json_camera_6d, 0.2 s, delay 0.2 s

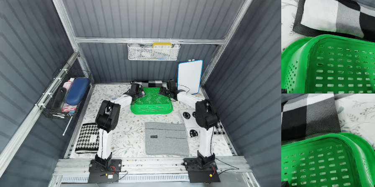R 218 -13 1021, -11 -9 99, 96 27 13, 90. L -25 0 1011, 18 -12 98, 95 -25 -21, 90. Camera 864, 1 -65 -76
{"right": {"position": [0.218, -0.013, 1.021], "rotation": [0.276, -0.959, -0.059, 0.955, 0.267, 0.127], "gripper": 0.090}, "left": {"position": [-0.025, 0.000, 1.011], "rotation": [-0.271, -0.960, -0.071, 0.945, -0.252, -0.207], "gripper": 0.090}}

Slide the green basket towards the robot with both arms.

{"right": {"position": [0.211, -0.014, 1.018], "rotation": [0.285, -0.955, -0.081, 0.950, 0.271, 0.157], "gripper": 0.090}, "left": {"position": [-0.022, -0.002, 1.008], "rotation": [-0.285, -0.954, -0.096, 0.941, -0.260, -0.216], "gripper": 0.090}}
